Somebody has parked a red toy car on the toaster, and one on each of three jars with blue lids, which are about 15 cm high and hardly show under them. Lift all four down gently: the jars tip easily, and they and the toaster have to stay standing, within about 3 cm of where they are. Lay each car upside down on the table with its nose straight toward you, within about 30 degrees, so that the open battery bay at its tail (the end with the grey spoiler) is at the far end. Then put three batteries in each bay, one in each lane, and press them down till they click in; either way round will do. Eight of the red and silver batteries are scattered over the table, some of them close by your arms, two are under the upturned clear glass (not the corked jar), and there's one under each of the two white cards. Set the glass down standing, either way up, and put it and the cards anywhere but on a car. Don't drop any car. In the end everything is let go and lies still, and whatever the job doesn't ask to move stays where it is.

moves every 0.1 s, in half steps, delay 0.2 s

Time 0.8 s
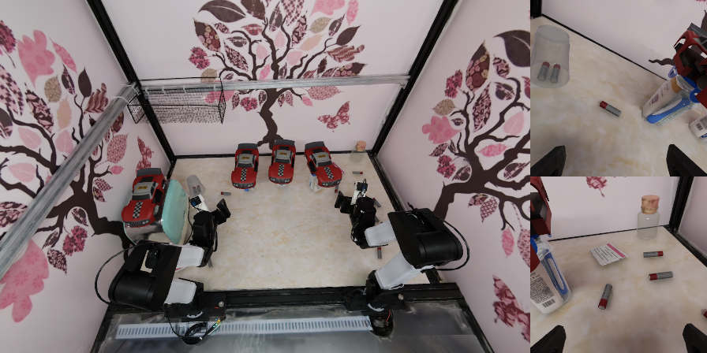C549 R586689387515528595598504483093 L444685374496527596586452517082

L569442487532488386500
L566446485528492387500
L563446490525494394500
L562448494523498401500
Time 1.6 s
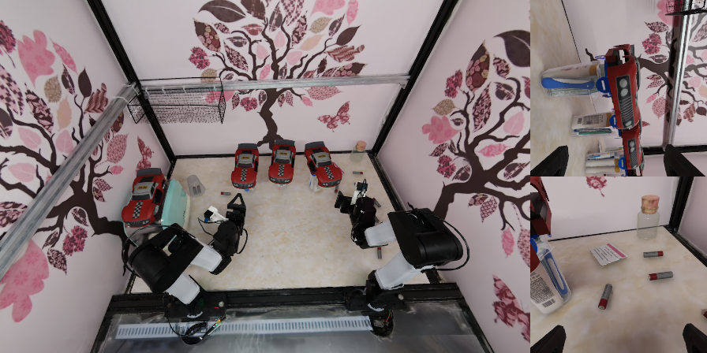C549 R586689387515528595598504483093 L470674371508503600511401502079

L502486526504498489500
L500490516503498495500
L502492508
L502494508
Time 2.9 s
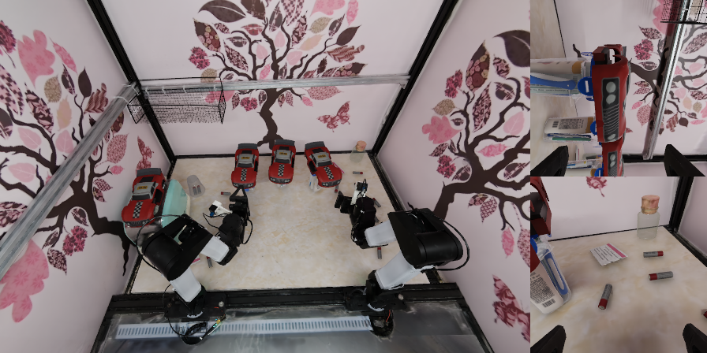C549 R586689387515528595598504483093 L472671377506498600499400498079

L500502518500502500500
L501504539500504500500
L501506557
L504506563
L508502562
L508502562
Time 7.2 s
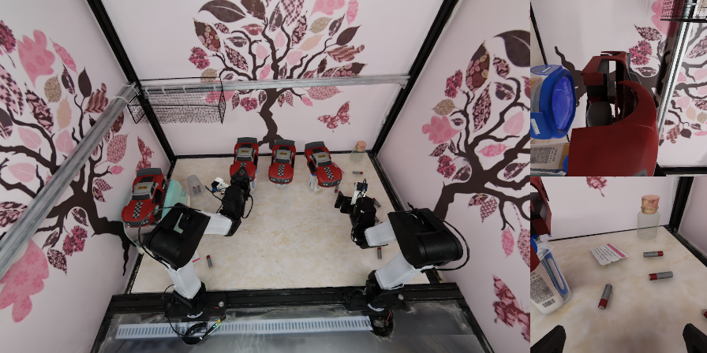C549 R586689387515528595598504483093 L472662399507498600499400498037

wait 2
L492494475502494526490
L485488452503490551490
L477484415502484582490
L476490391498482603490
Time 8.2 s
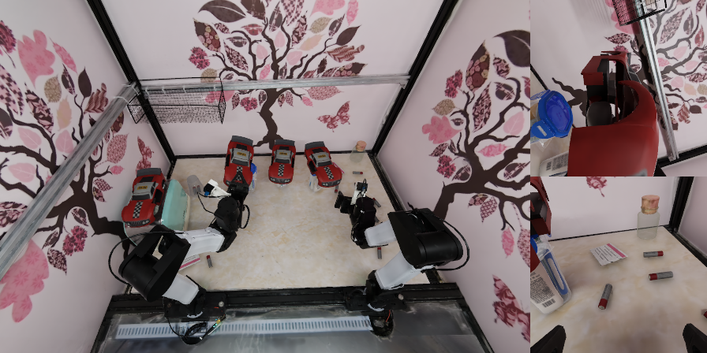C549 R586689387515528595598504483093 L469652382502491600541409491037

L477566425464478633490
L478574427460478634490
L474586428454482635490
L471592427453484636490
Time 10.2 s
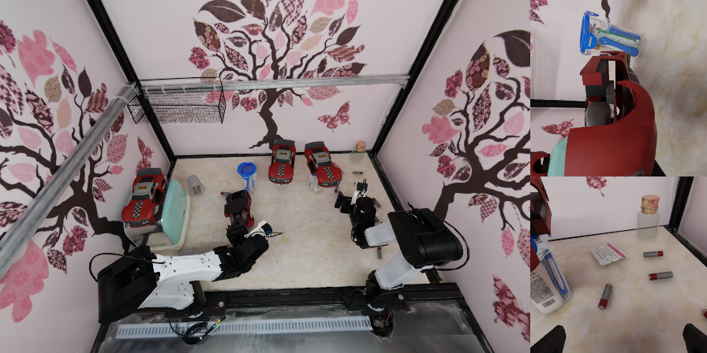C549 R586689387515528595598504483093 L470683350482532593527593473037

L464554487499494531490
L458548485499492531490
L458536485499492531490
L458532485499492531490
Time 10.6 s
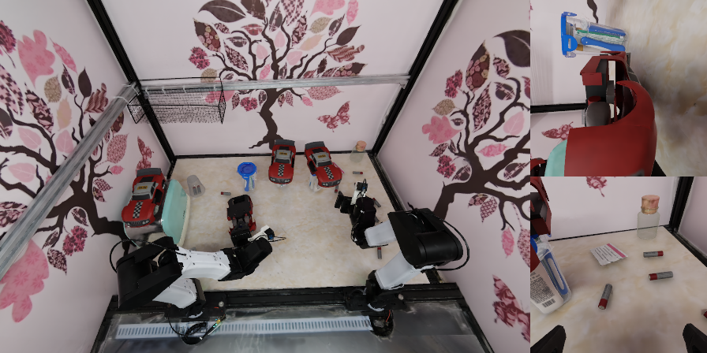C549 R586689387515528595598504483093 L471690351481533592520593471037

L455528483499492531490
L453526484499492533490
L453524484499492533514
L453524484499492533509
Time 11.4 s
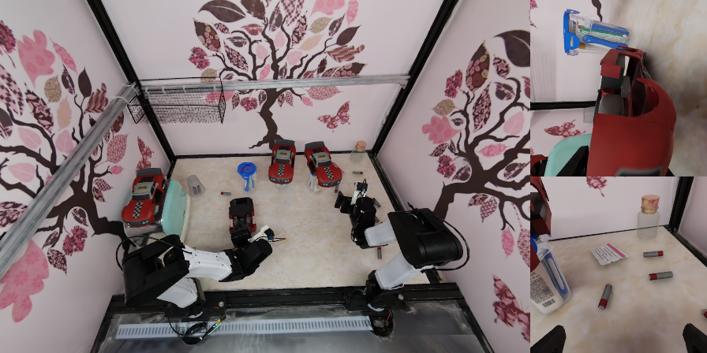C549 R586689387515528595598504483093 L470691351479530593520595474046

L481514490494498518500
L490516490495498507518
L496520491498498500518
L499528488499498496528
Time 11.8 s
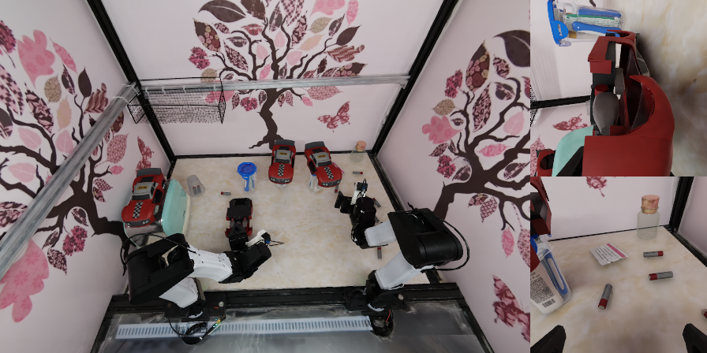C549 R586689387515528595598504483093 L466694349474529592509596472049

L502534483501498494518
L502536483501500496521
L502534483499500496512
L500520490501498496507
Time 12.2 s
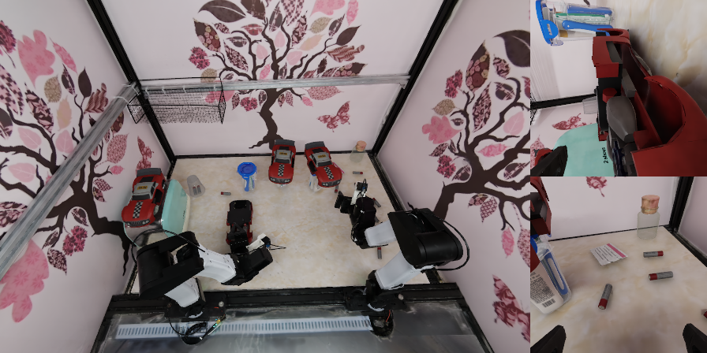C549 R586689387515528595598504483093 L466698347473530592506596471083

L501508496502498491500
L502504500501498494500
L502504500
L502506500
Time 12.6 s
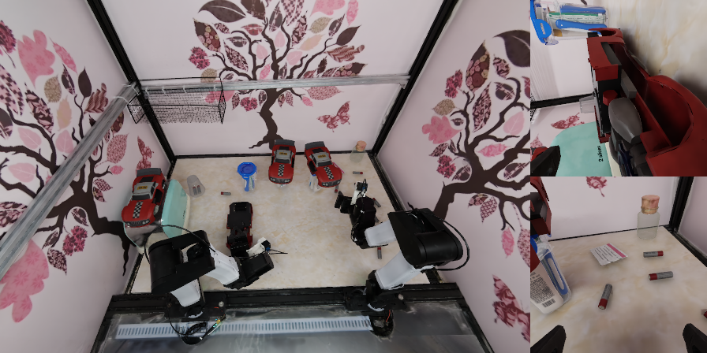C549 R586689387515528595598504483093 L466701345473529592506596472092

L502506500
L502504500
L502504500
L502504500
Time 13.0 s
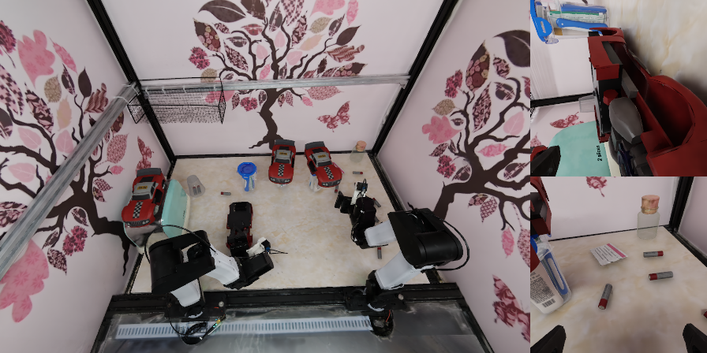C549 R586689387515528595598504483093 L466701345473528592507596472092

L495502487496498501500
L486500472497496503500
L488492458497496503500
L486484448498494502500
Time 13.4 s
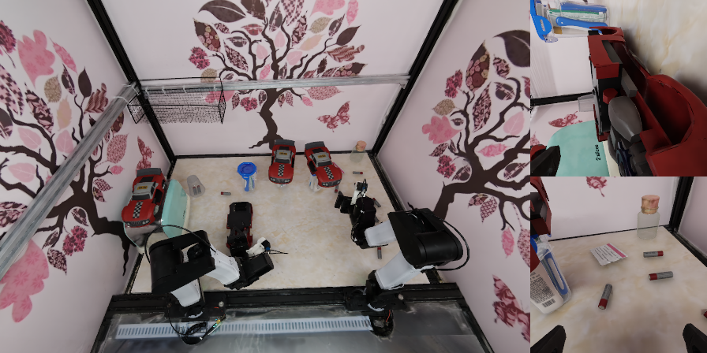C549 R586689387515528595598504483093 L466701345473529592508596472092

L491474443500492502500
L488470439501492506500
L484466438500492510500
L481460441499494515500
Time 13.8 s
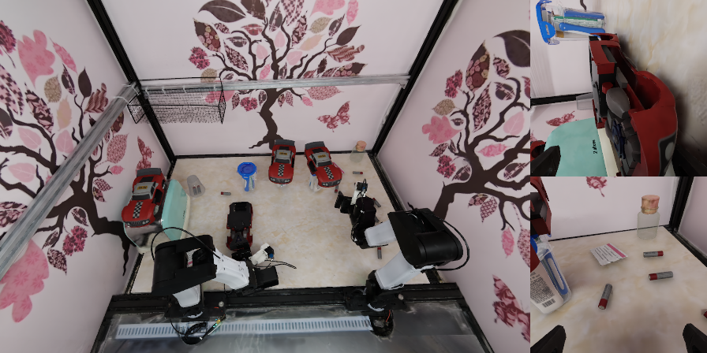C549 R586689387515528595598504483093 L470700337475531592511595471092

L476432456497492513500
L473406469497492513500
L462404484497478495500
L455412490499466476500
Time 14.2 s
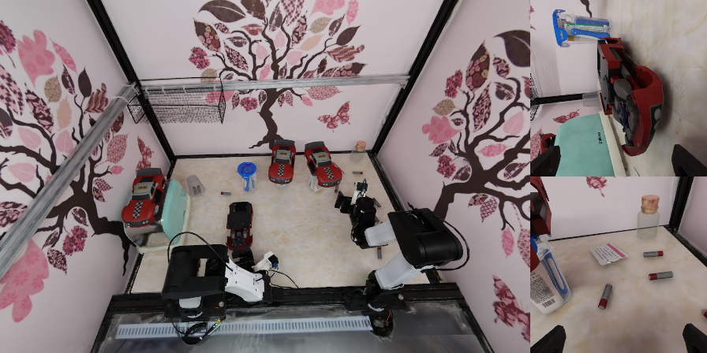C549 R586689387515528595598504483093 L473694329476530592511595472092

L440444497497450458500
L429470502496438444500
L421486505496430435494
L427494504497430431494
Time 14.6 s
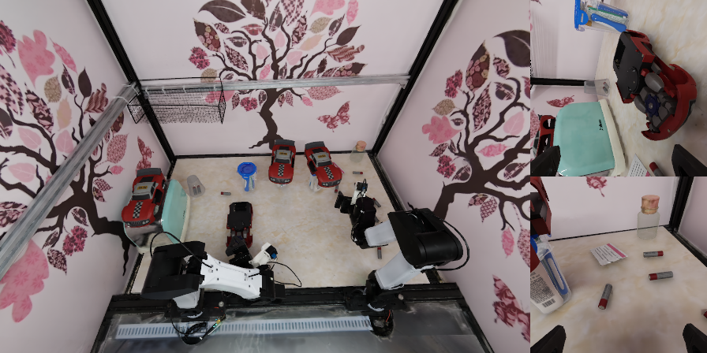C549 R586689387515528595598504483093 L470683328469535588533591475092

L433498503496430429493
L437500502494432428500
L443502502495432423495
L449504503495434421500
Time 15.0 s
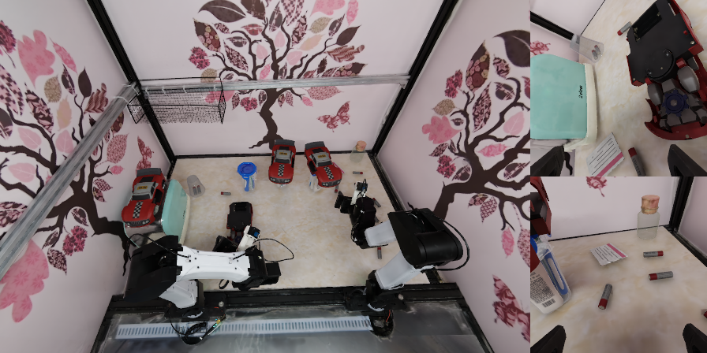C549 R586689387515528595598504483093 L460681330456549575569572494084

L454506504497436421495
L456506504499438420500
L456504504503442421500
L456504504505444421500
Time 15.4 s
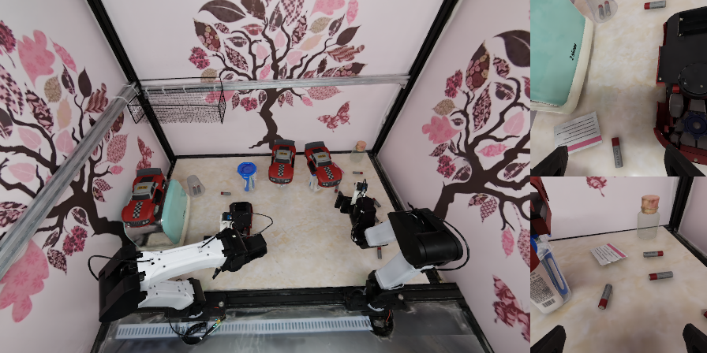C549 R586689387515528595598504483093 L451680333456568559589537525078

L453504502509448422495
L456502504515452421495
L458494505524460423494
L461488509532466425500
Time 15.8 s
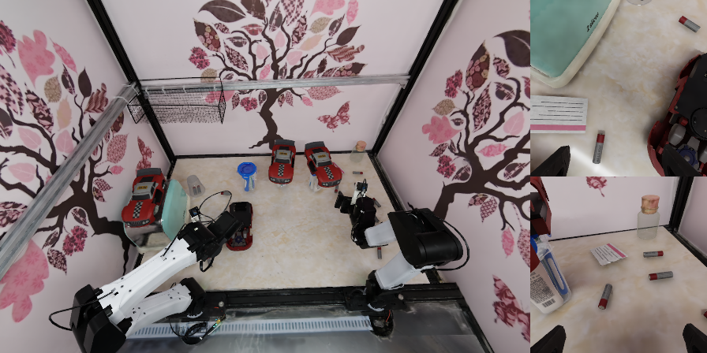C549 R586689387515528595598504483093 L440679334467580551581496558074

L463480510540476434500
L468474511547484442500
L474468514551494454500
L479464517555500463500
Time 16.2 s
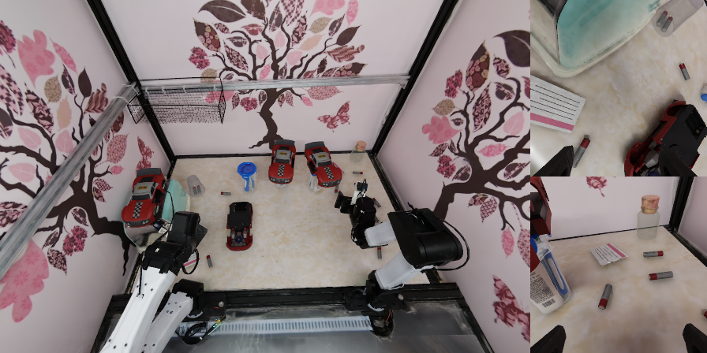C549 R586689387515528595598504483093 L428676333479579558550457575070

L482456518559504472500
L482450518565506481500
L475438518571504488495
L469428517577502495495
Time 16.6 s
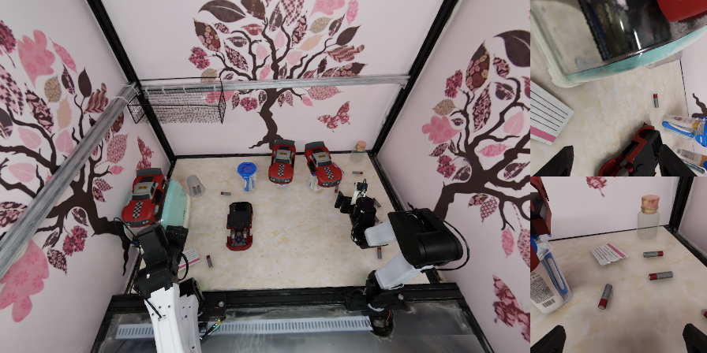C549 R586689387515528595598504483093 L418673331480567572524432569070

L455416510584496502500
L444406504592490506500
L442406497590486509500
L448406495584484510500
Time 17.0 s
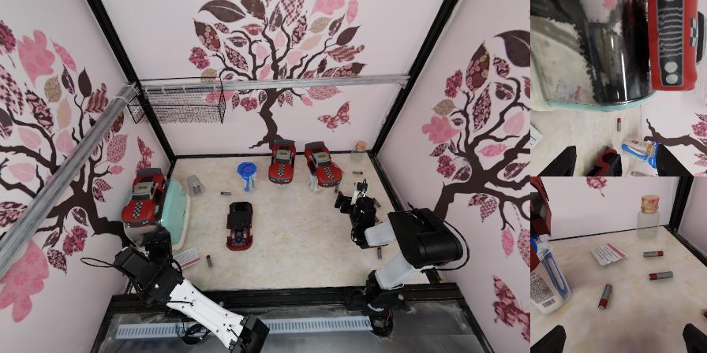C549 R586689387515528595598504483093 L406668329469542585504411545066

L461414501569490513500
L467424501555490516500
L481442508536496516500
L491460514522502516500
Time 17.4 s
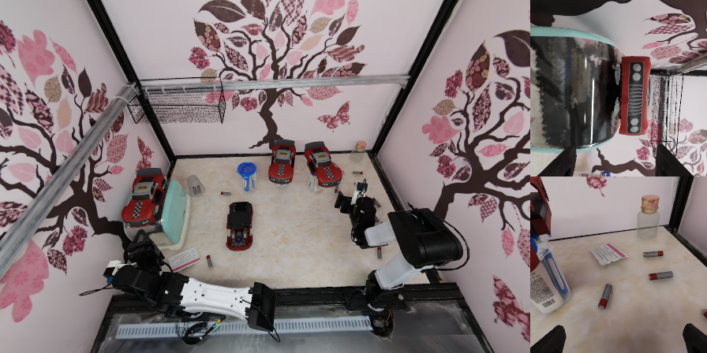C549 R586689387515528595598504483093 L395663328455511589495401509066

L499466513512504516500
L499476506505502515500
L500480502503500516500
L504482501502502516500
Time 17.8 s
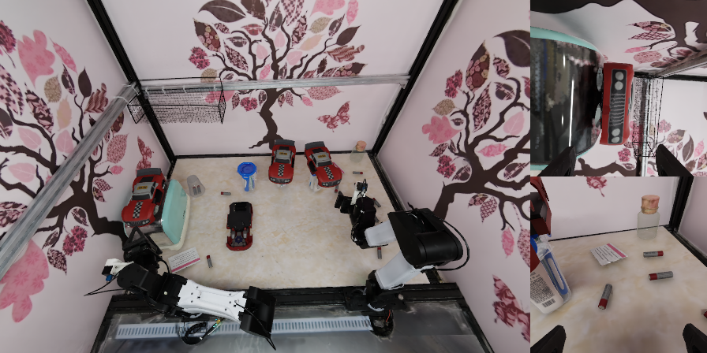C549 R586689387515528595598504483093 L393660329455501589494400498066

L507484503502502516500
L507486503501504514500
L506488501501504514500
L504490501500502510500
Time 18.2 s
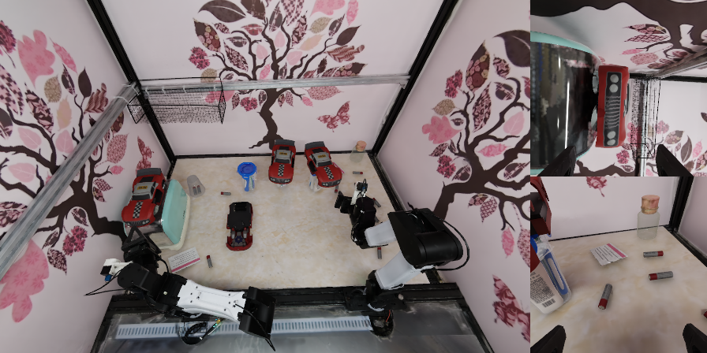C549 R586689387515528595598504483093 L393659329454499589496400497066

L504494501500502508500
L504496501
hold
hold
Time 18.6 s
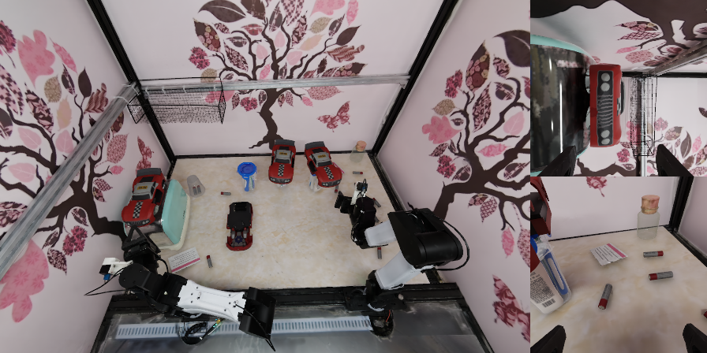C549 R586689387515528595598504483093 L393657329454497589500400496066

hold
hold
hold
hold
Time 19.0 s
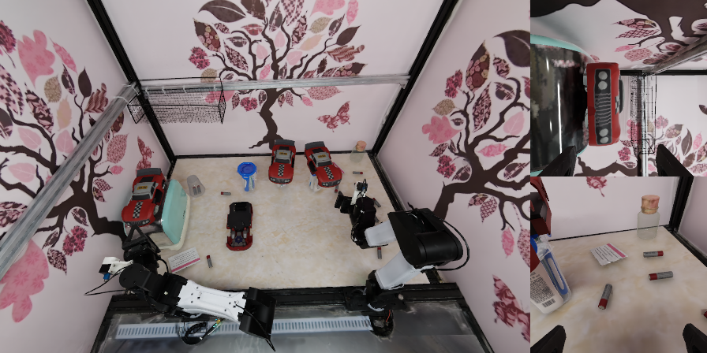C549 R586689387515528595598504483093 L394657329455496589502400497066

L488500511503496503500
L478498519504490509500
L471504535504490507500
L464502539506488507500
L460494540506488507500
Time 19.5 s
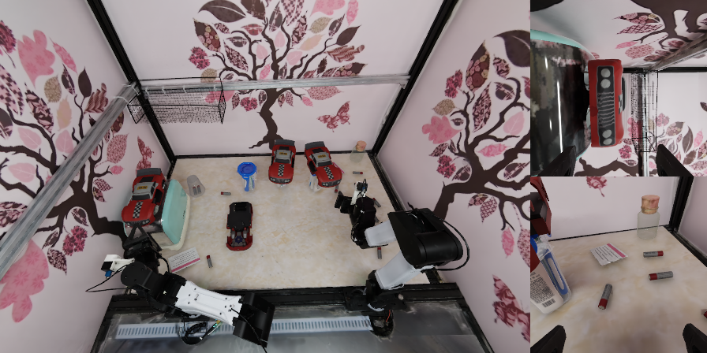C549 R586689387515528595598504483093 L394659332457496590502400496066

L458484540506488509500
L461472537508490510500
L500500500500500500500
L500500500500500500500
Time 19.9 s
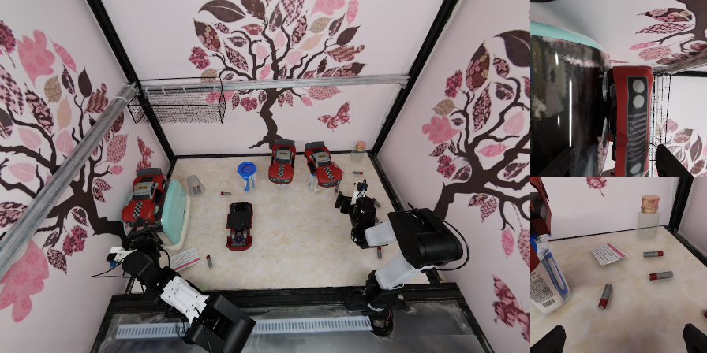C549 R586689387515528595598504483093 L390663340457499590498400498065

L505512493497500495500
L502512500496502493500
L498518500496500491500
L496514499496500493500
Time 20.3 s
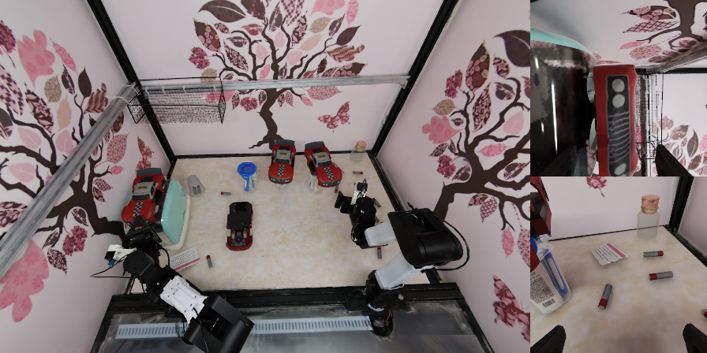C549 R586689387515528595598504483093 L390661340457496590502400496065

L496510499497500495500
L496510499
L496508501
hold
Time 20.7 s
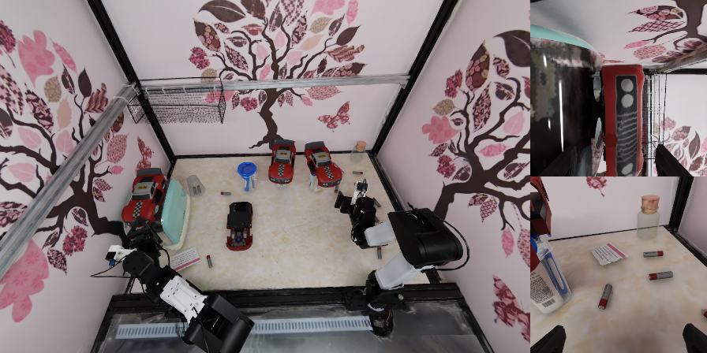C549 R586689387515528595598504483093 L390662340457498590500400497065

hold
hold
hold
L494490501502496502500
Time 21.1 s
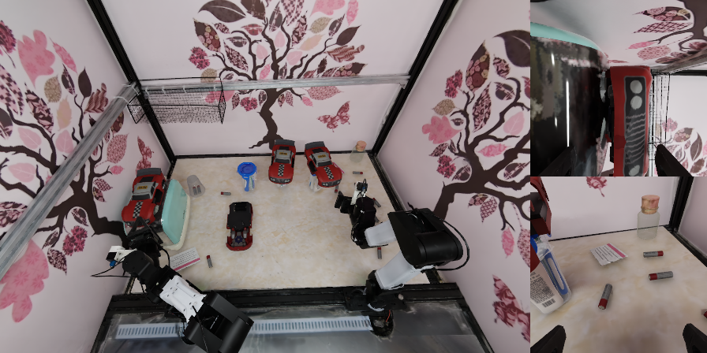C549 R586689387515528595598504483093 L390663340457499590499400498065

L490484502503494503500
L487478505503492503500
L485472505503492505500
L486470511506494507500
L487468513506496507500
L488468519506496507500
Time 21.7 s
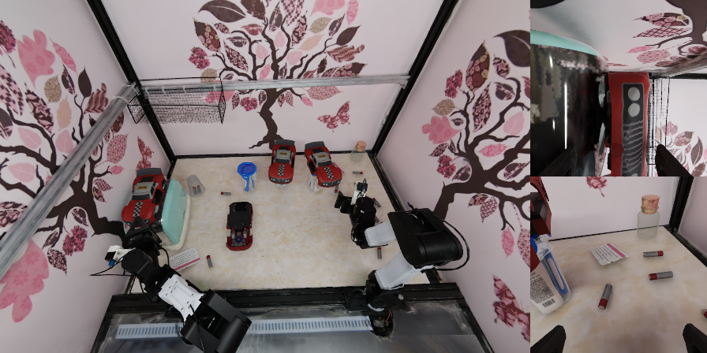C549 R586689387515528595598504483093 L389663341455499589498400499065

L488468521506498507500
L489472523506498507500
L487478523505498505500
L489482525503498505500
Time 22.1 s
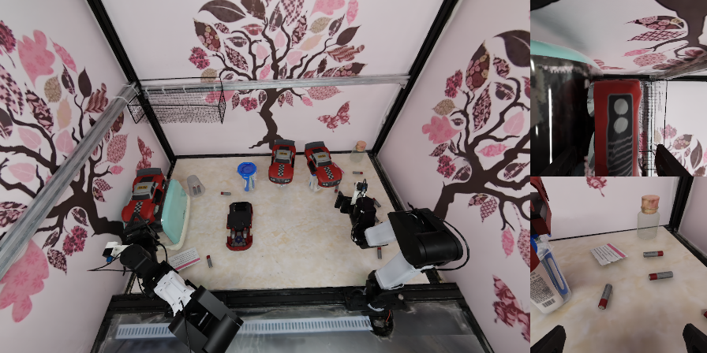C549 R586689387515528595598504483093 L387660343454498589500400498065

L491486525
L493492522502500502500
L493498522500500498500
L495500515
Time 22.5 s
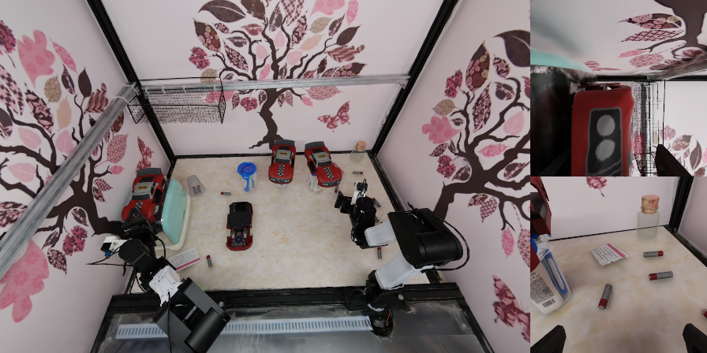C549 R586689387515528595598504483093 L385658347454496589501400497065

L500502510
L501510504
L503512503
L503512503
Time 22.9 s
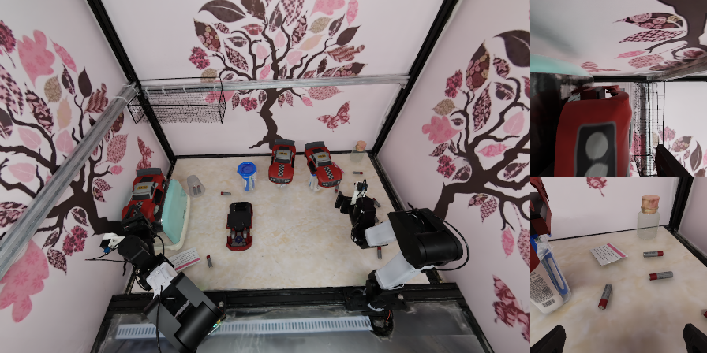C549 R586689387515528595598504483093 L384658349454496589502400496065

L503512503
L503512503
L503512503
L500512502
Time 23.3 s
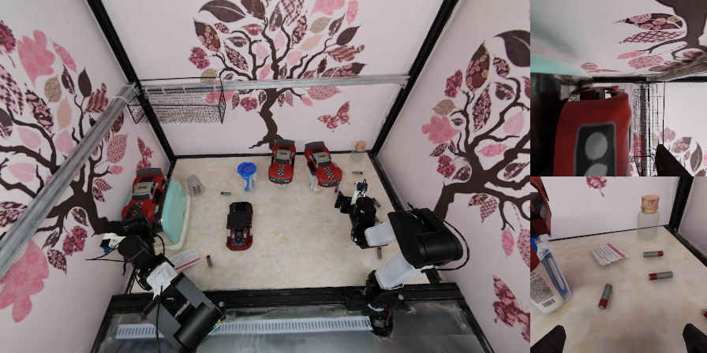C549 R586689387515528595598504483093 L383658349454496589502400496065

L502512502
L502512502
L502512502497502497460
L502512502497502497460
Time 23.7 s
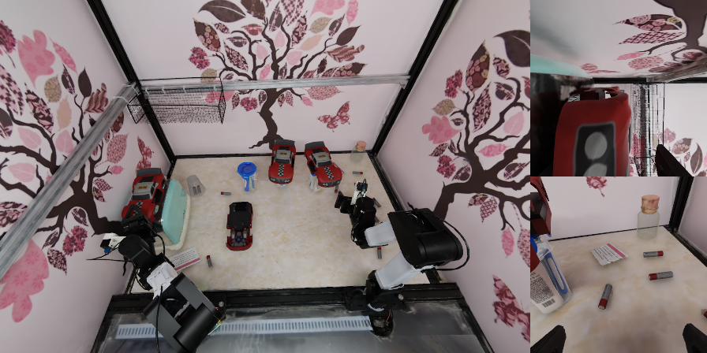C549 R586689387515528595598504483093 L383657349453496588501400496065

L502500500502502502460
L502492500503502503465
L502492500503502503465
L502492500503502503465
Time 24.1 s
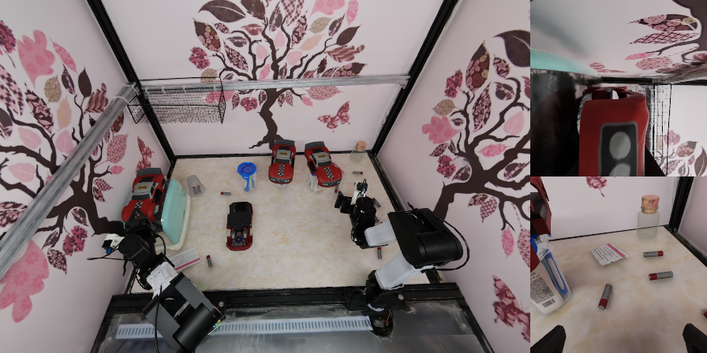C549 R586689387515528595598504483093 L383660349453500588498400499036

L502476498502500502490
L502460498500500498490
L502438500502502500490
L500418500505502505490
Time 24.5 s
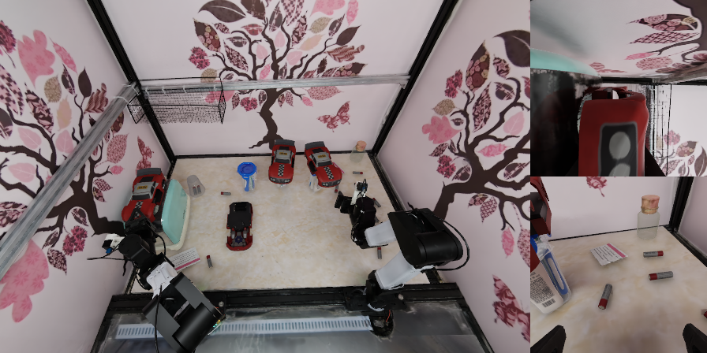C549 R586689387515528595598504483093 L384660349454501589498400499036

L498422500508500510490
L498426500511500514490
L496428499514498517490
L494428499514498517490
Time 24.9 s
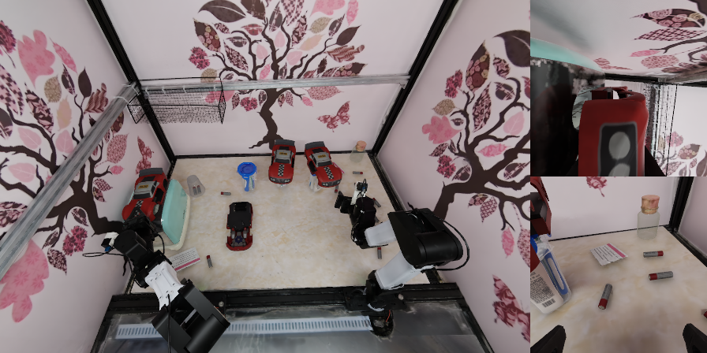C549 R586689387515528595598504483093 L385659349455507589492400504036

L496428499514498517490
L496428499514498517490
L496432499517498519490
L496438499514498517490
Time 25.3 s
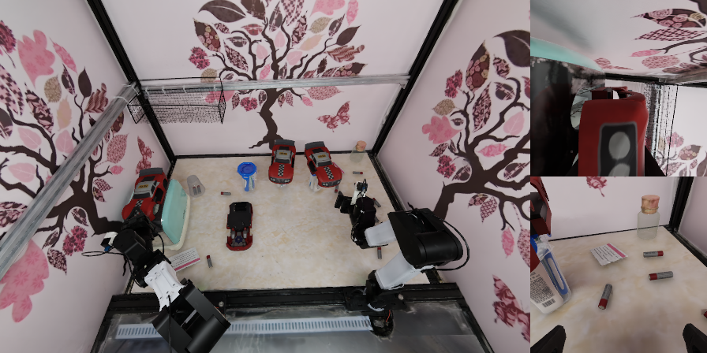C549 R586689387515528595598504483093 L384658349456508589491400504036

L498456498511498514490
L498468498508498510490
L500480498506498507490
L498490498
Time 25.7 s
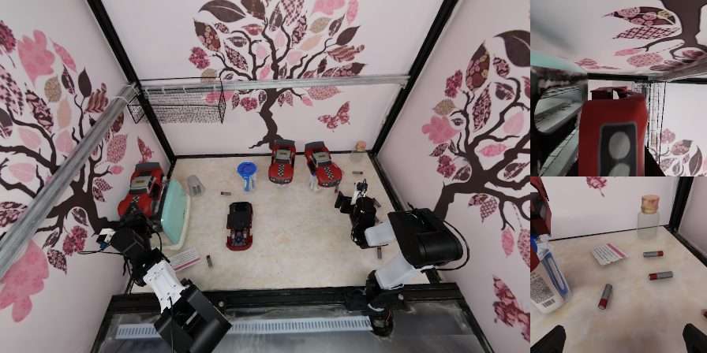C549 R586689387515528595598504483093 L384652350455501589497400500036

L498498498
hold
hold
hold
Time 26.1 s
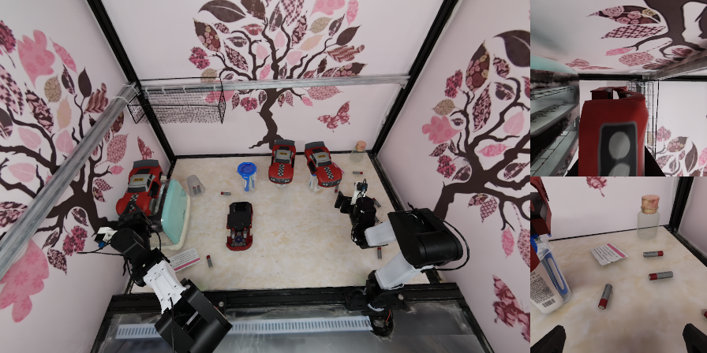C549 R586689387515528595598504483093 L384650350455498589500400498036

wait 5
L518486498497500521490
L536470498494498544490
L571456496492500574490
L596458499488500593490
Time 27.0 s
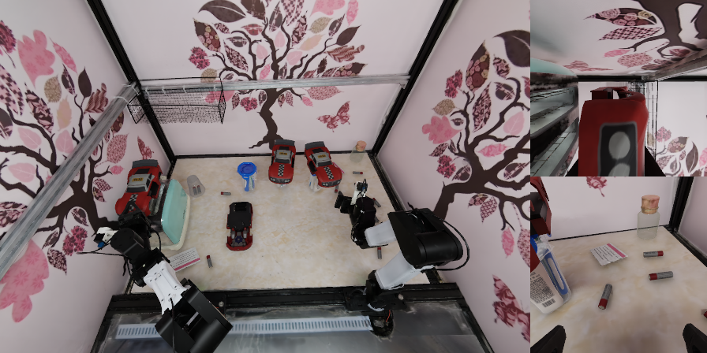C549 R586689387515528595598504483093 L385648349454496589504400498036

L611478500485498600490
L612492504484494602490
L612504504484490604490
L610510506485484608490
